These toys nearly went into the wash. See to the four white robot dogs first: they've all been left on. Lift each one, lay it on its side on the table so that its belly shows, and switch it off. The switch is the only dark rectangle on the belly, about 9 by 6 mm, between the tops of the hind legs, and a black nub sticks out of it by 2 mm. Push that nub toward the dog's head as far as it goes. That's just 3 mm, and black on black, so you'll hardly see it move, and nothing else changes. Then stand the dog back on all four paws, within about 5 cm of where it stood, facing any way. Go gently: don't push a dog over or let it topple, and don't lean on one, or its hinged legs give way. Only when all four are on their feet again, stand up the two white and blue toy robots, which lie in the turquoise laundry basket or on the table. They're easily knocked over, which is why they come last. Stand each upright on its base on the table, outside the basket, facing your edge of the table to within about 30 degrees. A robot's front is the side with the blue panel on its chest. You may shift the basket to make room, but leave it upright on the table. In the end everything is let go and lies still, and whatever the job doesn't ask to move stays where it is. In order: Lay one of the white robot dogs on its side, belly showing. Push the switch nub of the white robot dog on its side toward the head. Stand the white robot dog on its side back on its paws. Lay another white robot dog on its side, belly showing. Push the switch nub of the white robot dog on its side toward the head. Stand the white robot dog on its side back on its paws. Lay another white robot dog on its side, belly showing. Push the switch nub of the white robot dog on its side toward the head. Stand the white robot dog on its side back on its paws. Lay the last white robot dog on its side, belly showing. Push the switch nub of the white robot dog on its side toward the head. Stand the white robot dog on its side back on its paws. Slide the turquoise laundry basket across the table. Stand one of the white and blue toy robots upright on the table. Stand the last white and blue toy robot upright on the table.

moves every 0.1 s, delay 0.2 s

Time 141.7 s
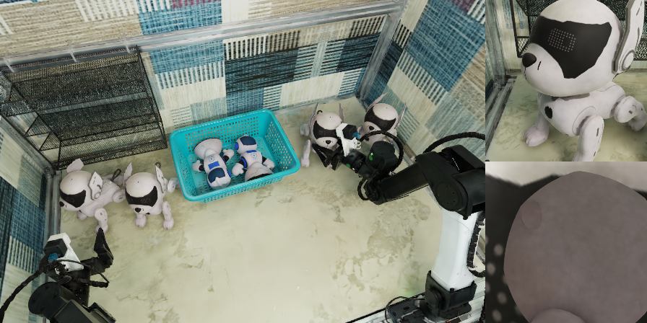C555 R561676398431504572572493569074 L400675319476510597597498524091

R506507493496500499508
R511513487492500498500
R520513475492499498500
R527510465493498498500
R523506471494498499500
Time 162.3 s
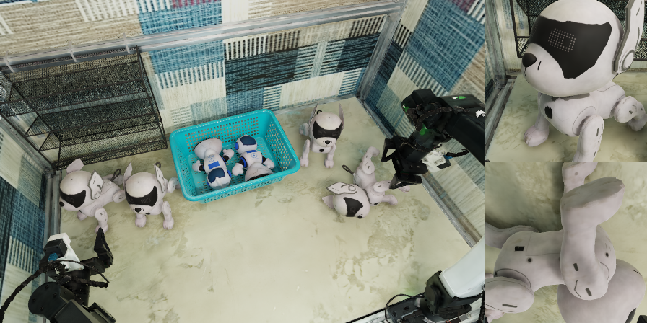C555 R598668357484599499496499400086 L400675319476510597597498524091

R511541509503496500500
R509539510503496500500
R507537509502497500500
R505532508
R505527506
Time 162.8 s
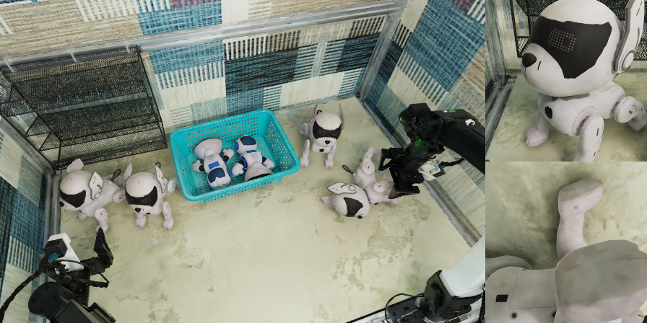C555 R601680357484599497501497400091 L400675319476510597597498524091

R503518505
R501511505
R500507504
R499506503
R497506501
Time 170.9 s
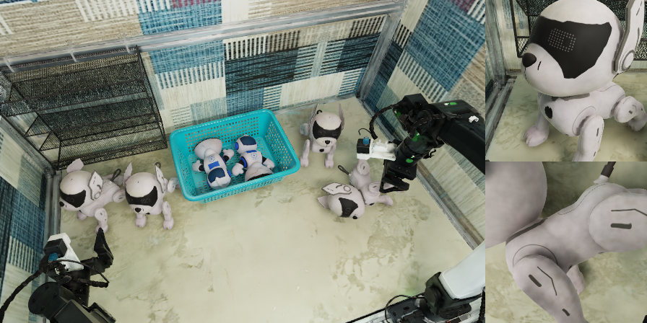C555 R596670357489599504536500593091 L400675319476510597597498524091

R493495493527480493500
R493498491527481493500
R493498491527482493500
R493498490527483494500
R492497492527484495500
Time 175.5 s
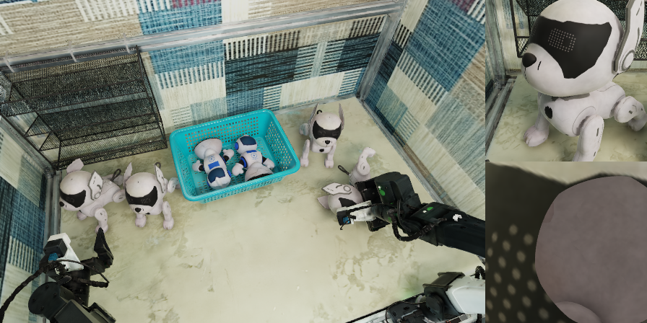C555 R585690353488575565471435570091 L400675319476510597597498524091

R497499503
R498500503500500500496
R499501502
R499501502500500500480
R499499502501500500482
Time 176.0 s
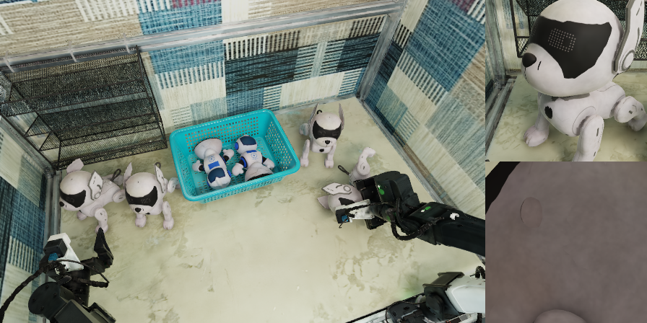C555 R585690354487574566471434569089 L400675319476510597597498524091

R499498502501500500460
R500501500499500499460
R501493499499500499460
R501484498499500499460
R501477498
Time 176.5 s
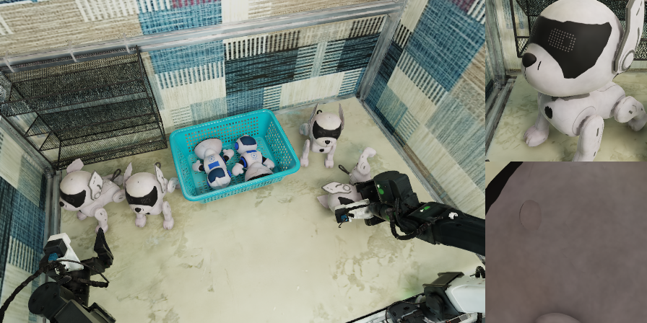C555 R584690355486573567471433568071 L400675319476510597597498524091

R500470499
R499472503
R497474506505501503490
R495477508506501504490
R495477510507501504490
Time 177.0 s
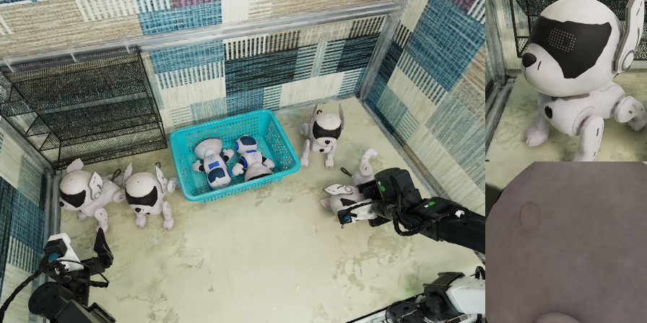C555 R585688352489578561468439572071 L400675319476510597597498524091

R494476511508501504490
R494476511508501504490
R494477510507501504490
R496482509506501503490
R499491506503501502490
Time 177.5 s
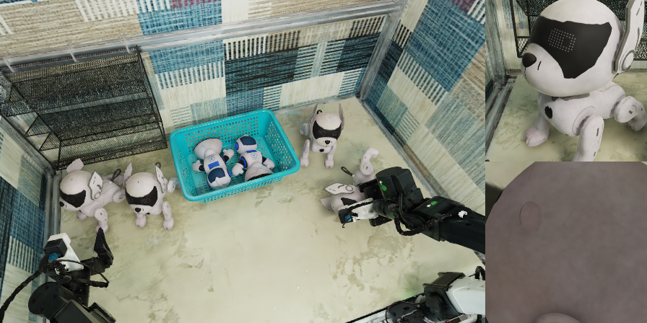C555 R585686352488577563469437571071 L400675319476510597597498524091

R500498503
hold
hold
R501493506502502508490
R503486511503504517490
R503479516504505524490
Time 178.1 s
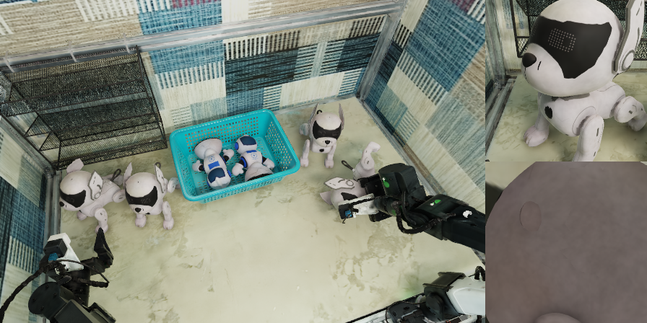C555 R584683354487575565471434569071 L400675319476510597597498524091

R499474517506503529490
R495475516506501530490
R493475516505500531490
R495477517504500531490
R496477518504500532490
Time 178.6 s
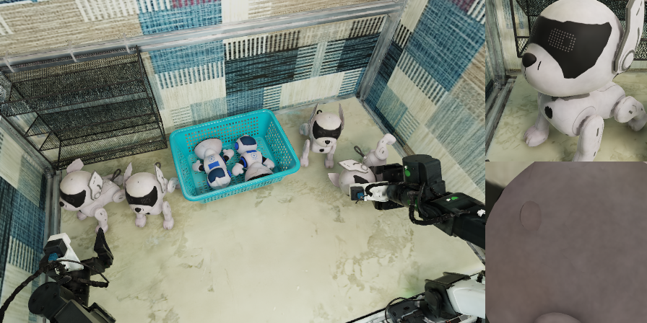C555 R590676360477566571497427568071 L400675319476510597597498524091

R496477521504500532490
R495478524503499533490
R495479526503499533490
R495475529504499533490
R494471533505499533490
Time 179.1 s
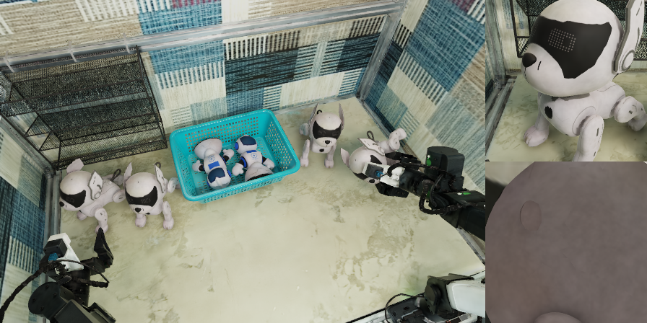C555 R595671368464555575530430565071 L400675319476510597597498524091

R494469537507498533490
R494471539506498532490
R494475539505497532490
R494477539505497532490
R495478539505497532490
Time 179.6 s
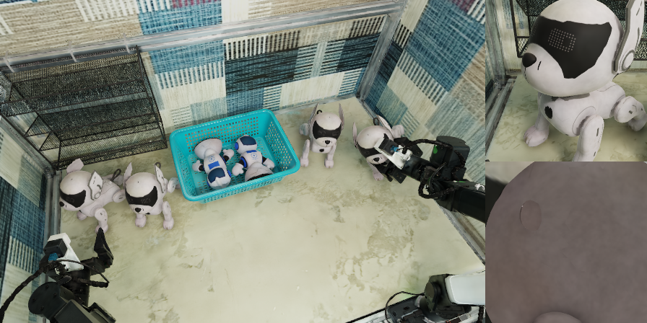C555 R598669382454541579559447562070 L400675319476510597597498524091

R496479538505497532490
R497480536505497531490
R498481531506497531490
R499484526506497530490
R499492517506496524490
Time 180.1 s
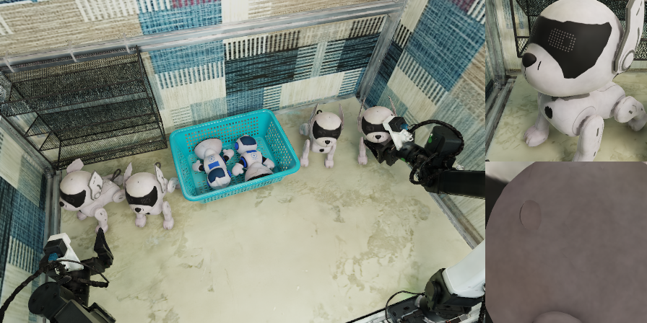C555 R599669398447524581577475558070 L400675319476510597597498524091

R499497510506496518490
R498498505506496512490
R497498501507496507490
R497497499507496503490
R497498498507496501490
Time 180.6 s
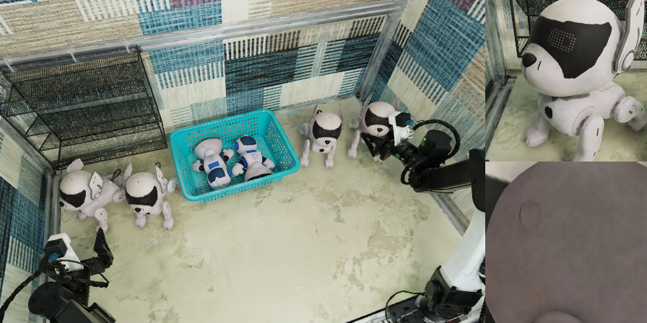C555 R601674405445512582583498556070 L400675319476510597597498524091

R497500497506496500490
R497503497506496499490
R497504497505496499490
R498504497505496499490
R498503496505496499490
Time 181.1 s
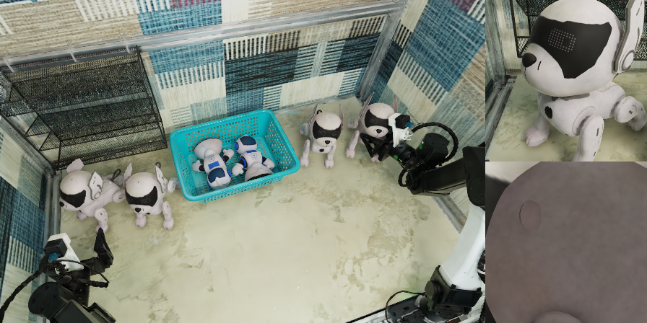C555 R600676406444509582583499556070 L400675319476510597597498524091

R498502496504497499490
R498501496504497499490
R498501496503497499490
R498501496503497499490
R498501496503497499490
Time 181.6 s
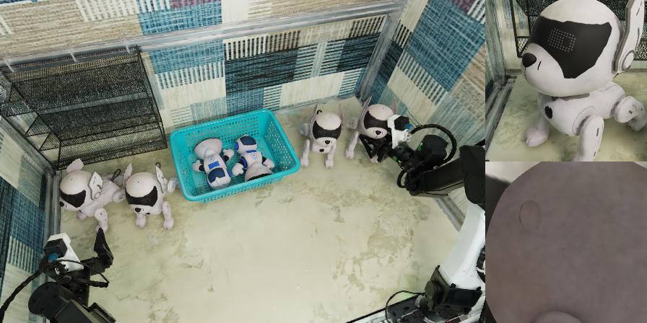C555 R600677406444508582582498557070 L400675319476510597597498524091

R498501496503497499490
R498501496503497499490
R499500497502498499490
R499500498
hold
hold
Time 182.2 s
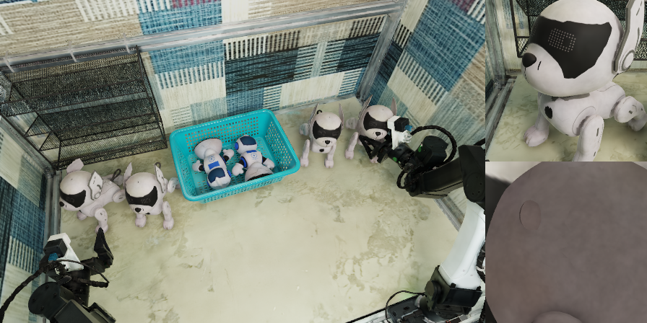C555 R600677405442506581581497559070 L400675319476510597597498524091

R500502499
R500502499
R500502499
R500502499
R501502499
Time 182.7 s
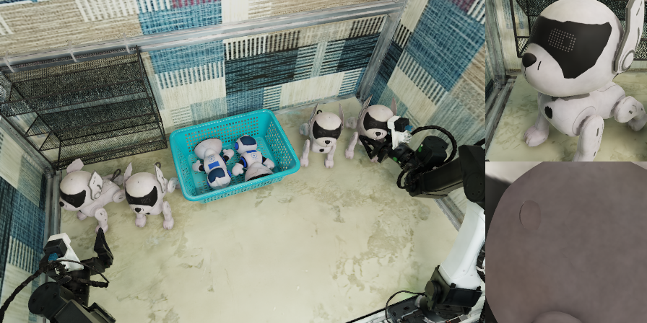C555 R600676405441505581581495559070 L400675319476510597597498524091

R500502499
R501502499
hold
hold
hold
hold
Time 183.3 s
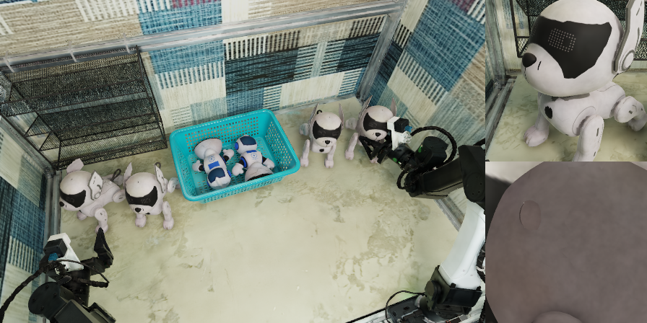C555 R600677405441506581581496559070 L400675319476510597597498524091

R501500500500500500514
R500500500500500500508
R500500500500500500521
R500503499498500501512
R504504493497500500507
R508508487494499500500
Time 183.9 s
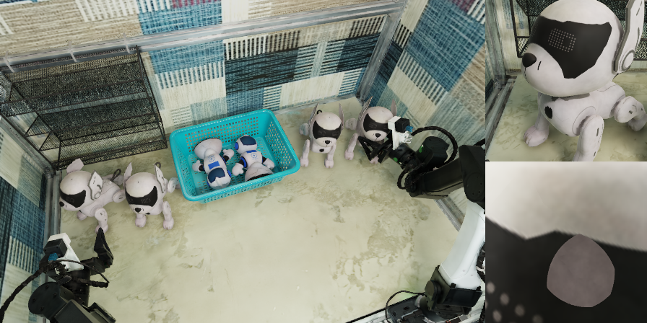C555 R600675405441504581581494559087 L400675319476510597597498524091

R515507475494498500500
R519503466495497500500
R513502472496497500500
R511507471495496498500
R511514469492496496500
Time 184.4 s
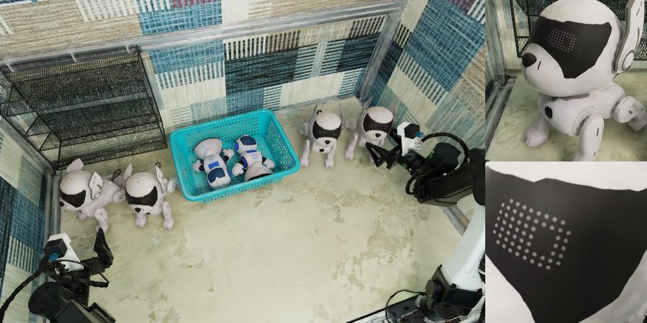C555 R606676398442506581581495558091 L400675319476510597597498524091

R508516473492497496500
R501517472490496492494
R489520470488493488494
R478523463486490484491
R470526459485488483494
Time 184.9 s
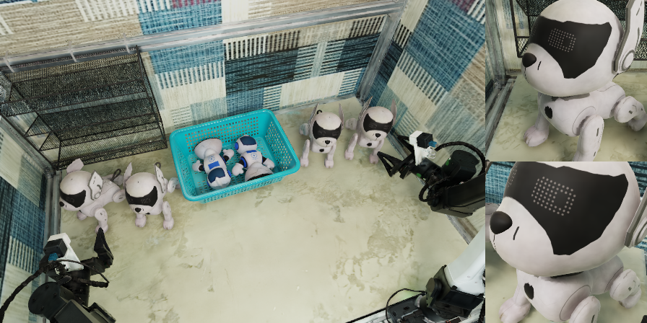C555 R611675389442511581580488559087 L400675319476510597597498524091

R474531466484490487500
R468535466482490488494
R465535466481491487494
R465531466482491487500
R463525467484490486494
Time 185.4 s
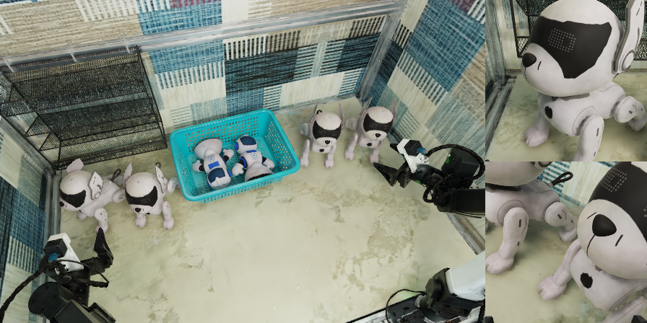C555 R603675380437527573569475568076 L400675319476510597597498524091

R463525469483490484494
R466523472483491485500
R466515476485491484494
R467510477486491483494
R470509478487492484500
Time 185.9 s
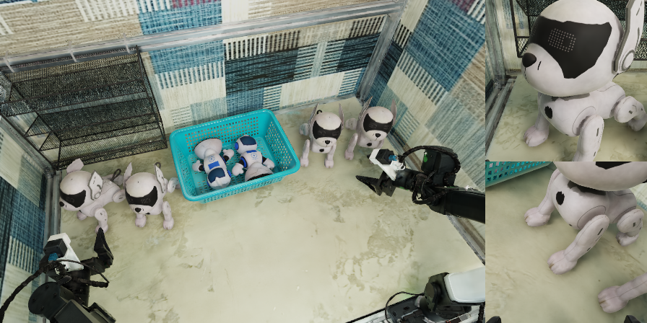C555 R587677371434544561553470579068 L400675319476510597597498524091

R470508477487491483494
R470508477487491481495
R473507478488492483500
R472506478488491481500
R472510477486491479500
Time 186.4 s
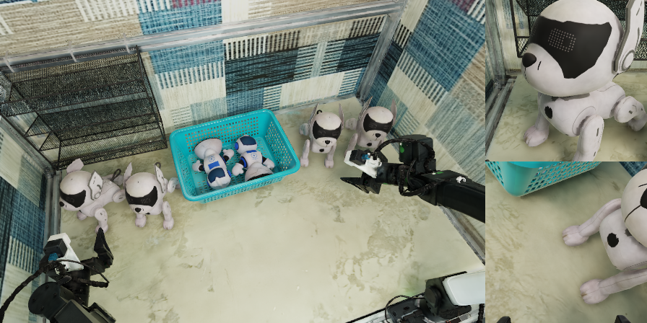C555 R571674368435557550535465587059 L400675319476510597597498524091

R475512479486491481500
R475514479486491479500
R476517479486491477500
R478516480487491479500
R476513481488490478500
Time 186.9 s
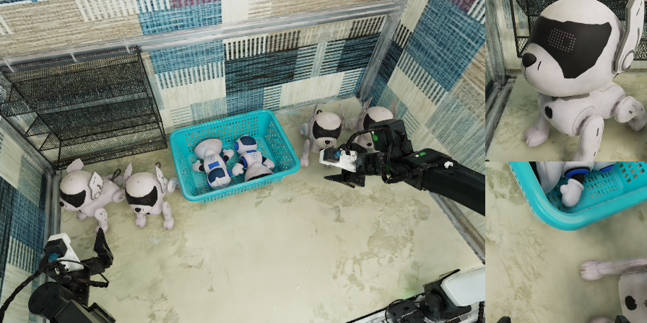C555 R556668366440570540516462591059 L400675319476510597597498524091

R478512482488490477500
R479511484489490477500
R481512483489490478500
R488514483489492478500
R492515484490492479500
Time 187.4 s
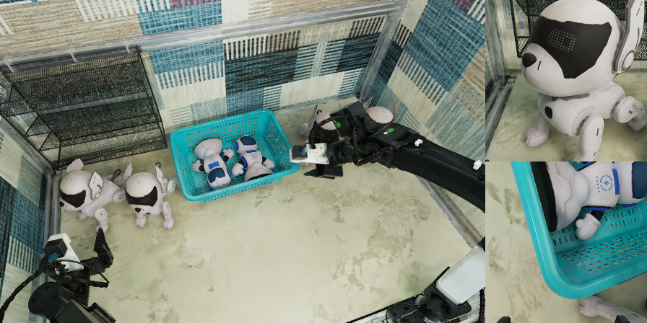C555 R540664366448580530497463593059 L400675319476510597597498524091

R497516483490493481500
R500517482490493482500
R502517482491494483500
R502517483491494483500
R503517482491494484500
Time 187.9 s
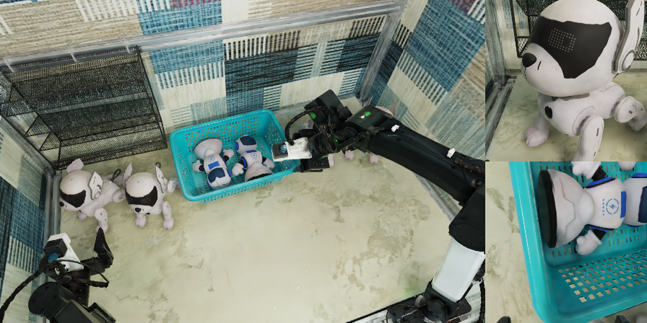C555 R532662367457587526484465592059 L400675319476510597597498524091

R504516483491495484500
R505517483491495484500
R504517483491495485500
R506518482491495486500
R510518481491496487500
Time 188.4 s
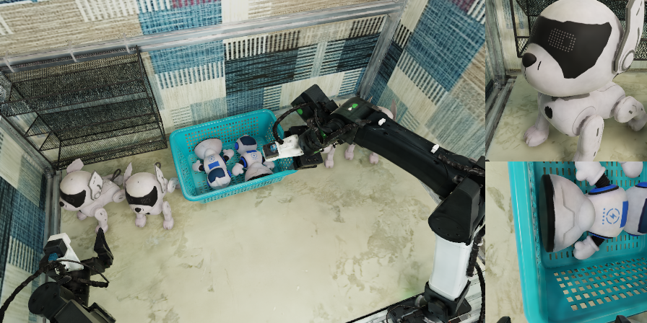C555 R528661368463590523477466591059 L400675319476510597597498524091

R512518481491498489500
R511517482492498490500
R510517483492498491500
R510517483492498491500
R509515484492499491500
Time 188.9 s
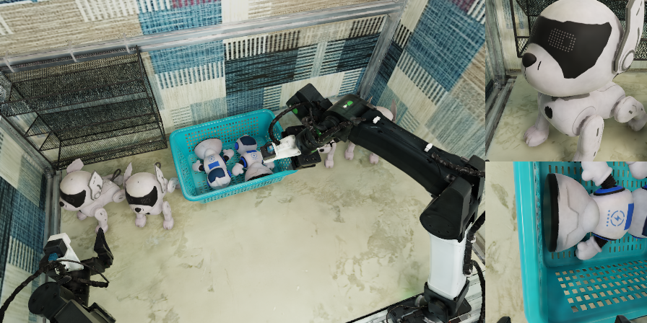C555 R528662368466591522473468591059 L400675319476510597597498524091

R508512487494499493500
R507507491496500495500
R506502494498500497500
R504500497
R502500498
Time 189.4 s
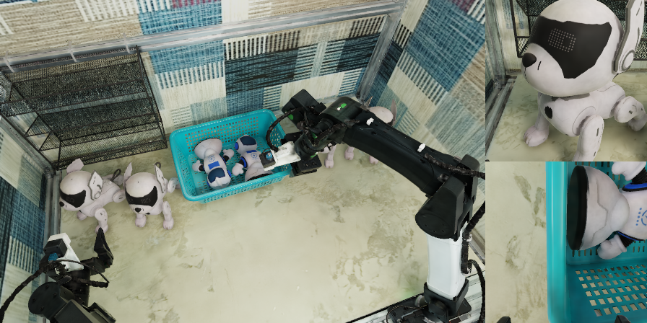C555 R529666364472595516470476592059 L400675319476510597597498524091

hold
hold
hold
R495511502
R492524505501500502500
R490532506
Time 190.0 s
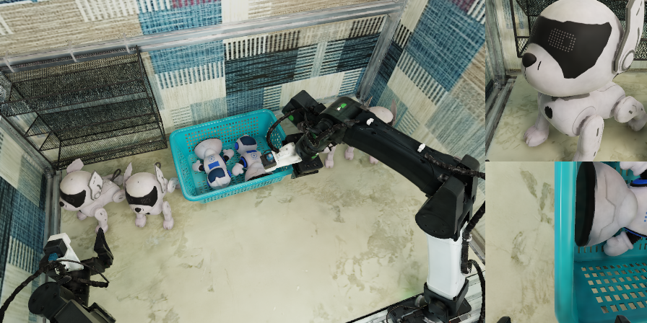C555 R530666363473595515470477592059 L400675319476510597597498524091

R488533508
R486526510502500503500
R486526510
R490521507500501501486
R493515504500501501487
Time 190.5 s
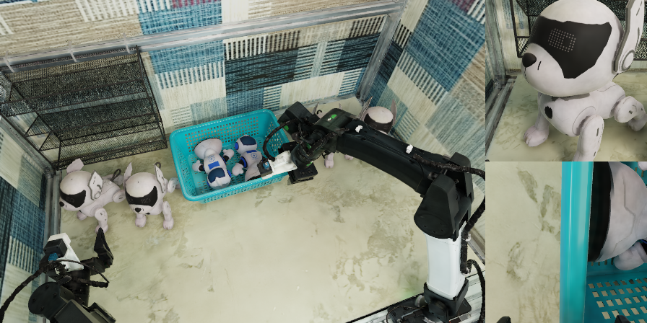C555 R528675364473595515469477592059 L400675319476510597597498524091

R495508503500501501481
R496505503501501501487
R497505502500501501483
R497505502500501501489
R498505502500501501485
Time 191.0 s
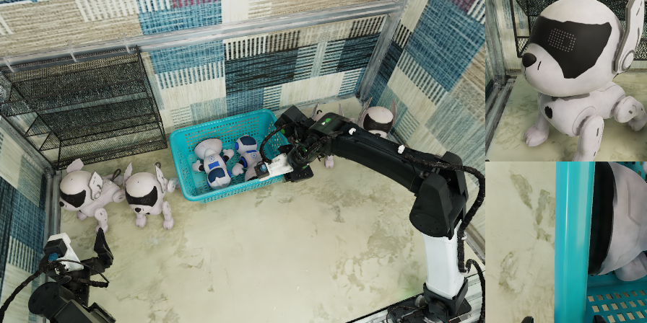C555 R527679365473595515469477592031 L400675319476510597597498524091

R499505501499501500490
R500504500499501500481
R500502499499500500485
R504502485499502500487
R507502471499505500487
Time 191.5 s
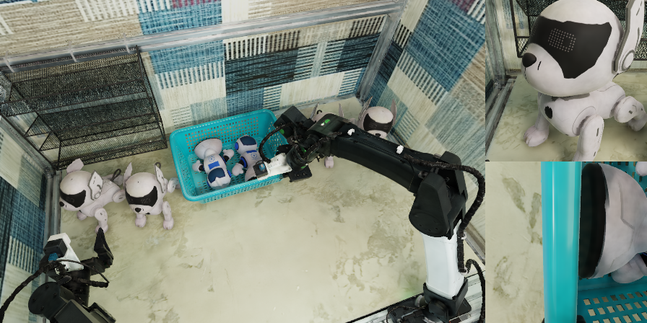C555 R526679366472595516470476592013 L400675319476510597597498524091

R510502459499508500487
R512501451497509499490
R513501449496509498490
R513501450495509498490
R513502451496510498490
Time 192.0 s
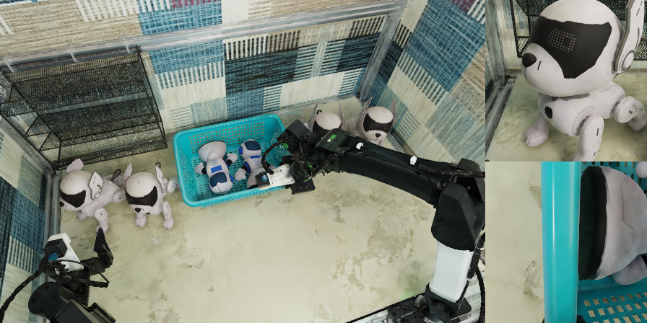C555 R528679356471594521478472593013 L400675319476510597597498524091

R513502451496510498490
R512502450496511497490
R512502450496512497490
R510502451496514497490
R510502452497514497490
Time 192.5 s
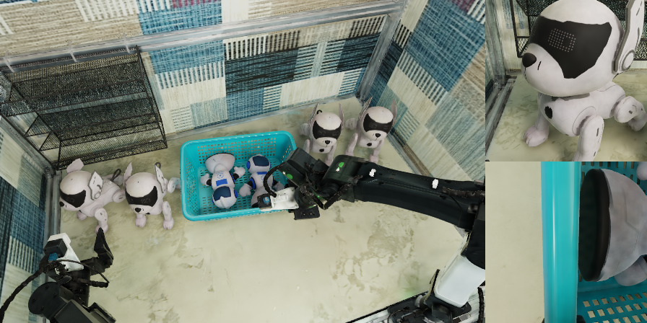C555 R529679339473594523489474596013 L400675319476510597597498524091

R507502453497517497490
R506502454497519496490
R503502455496522496490
R502502457496524496490
R499502463497524495490
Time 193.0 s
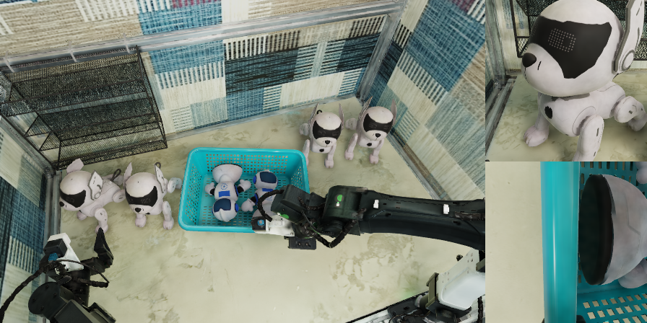C555 R527679322476593527507474596013 L400675319476510597597498524091

R496502470497523496490
R497502478497521496490
R503502487497516496490
R503502490497515496490
R503502492497515497490
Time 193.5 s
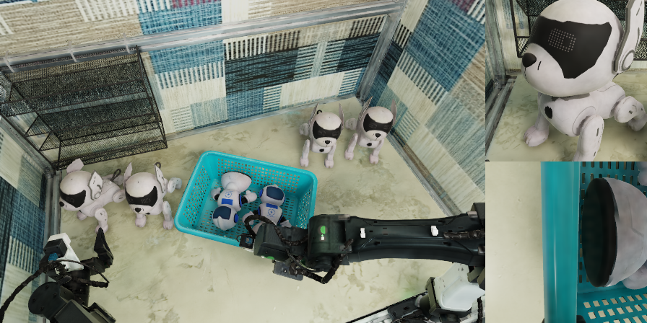C555 R521679308483594530527476593013 L400675319476510597597498524091

R501502491497514497490
R502502492498513497490
R501502492498512497490
R501502492498511497490
R503502494498509497490
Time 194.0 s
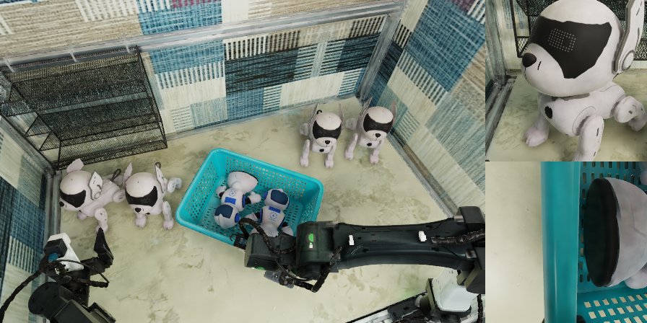C555 R519679305486594531538476589013 L400675319476510597597498524091

R503502495498508497490
R502502495498508497490
R503502496498507497490
R505502496498506498490
R506502498498504498490
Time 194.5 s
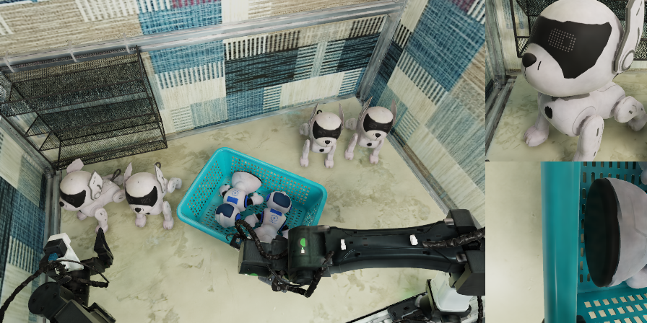C555 R517680304489594532545476586013 L400675319476510597597498524091

R506502498498504498490
R506502498498504497490
R506502498498504497490
R506502498498504498490
R506502498498502498490
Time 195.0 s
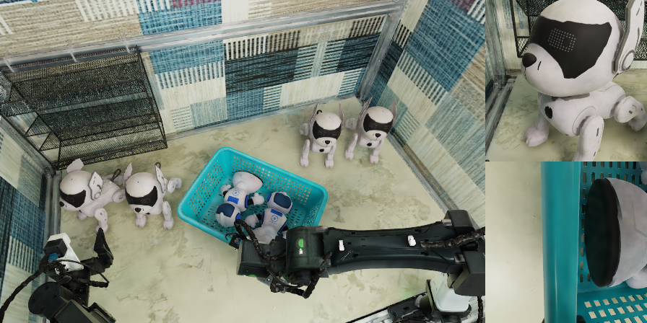C555 R517680304490594532547477585013 L400675319476510597597498524091

R506502498499501498490
R505502499
R504502499
R503502499
R503501499
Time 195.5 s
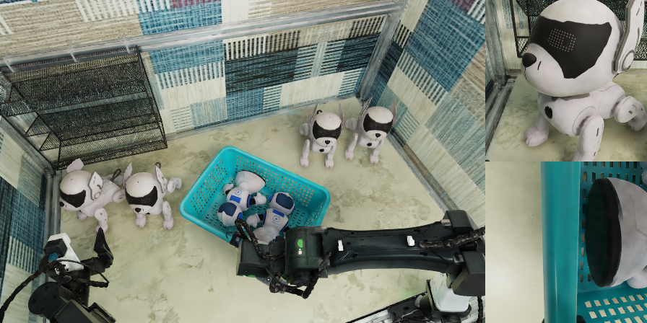C555 R517680303490594532549477584013 L400675319476510597597498524091

R503501500
R503501500
R503501500
R503501500
R503501500
R503501500
R503501500
R503501500499500498517 L516500501494503499500
R503501499499500498517 L531501503488506498500
R502501500500500499515 L530500502489506498500
R491495503502499504523 L536503501486507497500
R485491505503498507523 L539515496482507495500
R485490505503498507512 L535519494482506494500
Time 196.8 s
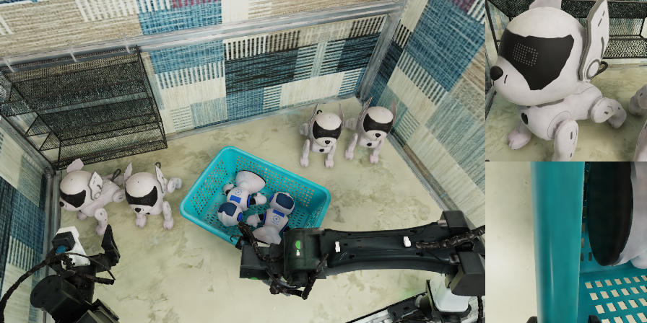C555 R522682302499596528548476584034 L407671321482515597598500519091

R487485503503498506500 L540515495481507495500
R491480500503499505500 L542516494480507495500
R494481500502499504500 L536514494482505495500
R500474496502498501500 L537508494482506497500
R504467493502497500500 L537505494481506498500
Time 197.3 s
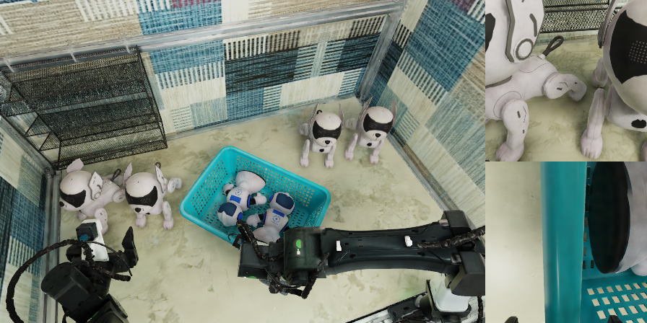C555 R519680302495596529549478584051 L421672320491533594600500510091

R504466492502497500500 L532501495484505499500
R506469495501492499505 L536497496484506499495
R509473499501487498505 L537498495482506499495
R509473501501484498500 L538498495482507499500
R510472505500481499506 L540496496482508500500
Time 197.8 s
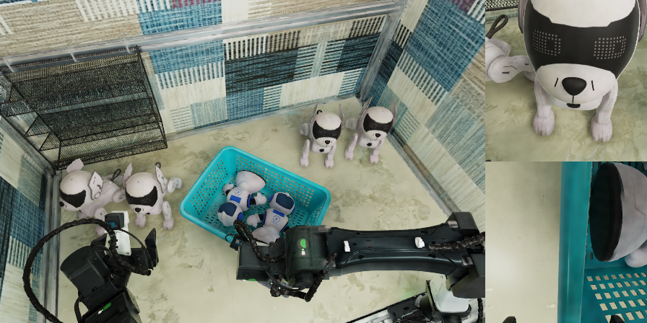C555 R519673300494596528545477586054 L436671319500549587600499500088

R510470508500479500506 L540497497481509500500
R511471509499479501500 L538497498481509500500
R515474514499479500507 L538498502481509500500
R518478517499477498507 L537504505479509500500
R519484516499479497500 L533509506479508500500
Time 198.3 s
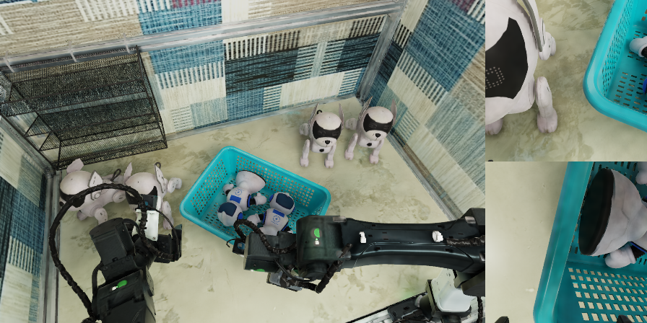C555 R521667302491596527525476594062 L452666321511563577599499486087

R522487517500478496506 L532510508479508500500
R523489518500477496506 L532509509479508500500
R522489517500477497500 L531508510481508500500
R521489519500477497507 L531510512481509500500
R521490519500477498507 L530511512481509500500
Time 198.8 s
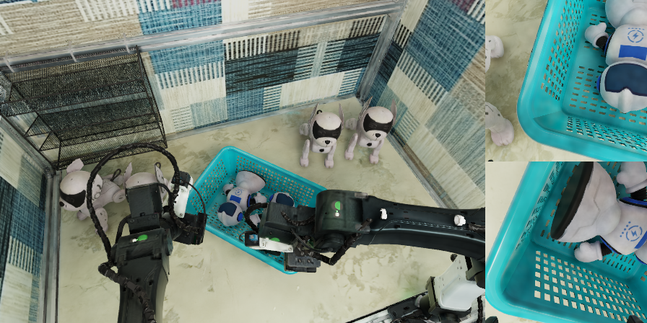C555 R527664310490597524502476597073 L467666328521577560596497471087

R520492518500477498500 L530511514481509500500
R522492521500475498506 L530515514479510501500
R523491524500472498506 L530519513477511501500
R517492518500477499500 L521518505481509502500
R519493519501475499500 L514518496483507502500
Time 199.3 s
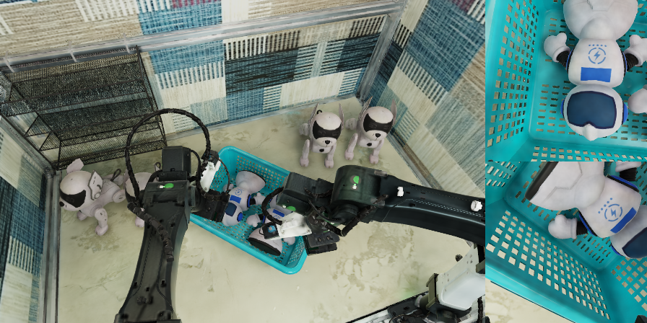C555 R536663320491597521477477595083 L480667339528587542591491459087

R522494521501472498500 L508514489485506502500
R517494514500477499500 L505508491489504501500
R520493519501476500500 L503508491492503501500
R522494520501474499500 L503508488492502501500
R518494513500478500500 L502506490494502501500
